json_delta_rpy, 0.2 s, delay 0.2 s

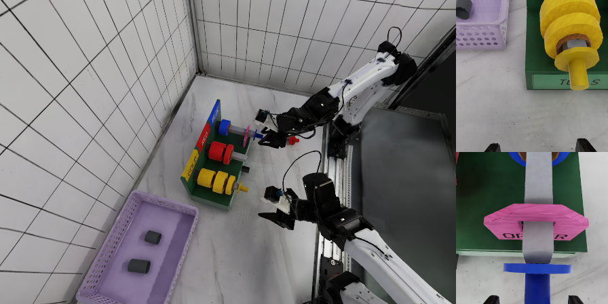R 322 -128 130, 68 -1 -73, -1 -100 0, 50. L 264 139 150, 81 -2 -59, -2 -100 0, 49. Camera 317 346 798, 15 -48 -86, -96 -28 -1

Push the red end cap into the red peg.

{"right": {"position": {"x": -23.5, "y": -19.3, "z": -10.9}, "rotation": {"roll": 1.8, "pitch": 8.5, "yaw": -3.2}}, "left": {"grip": 0.54}}
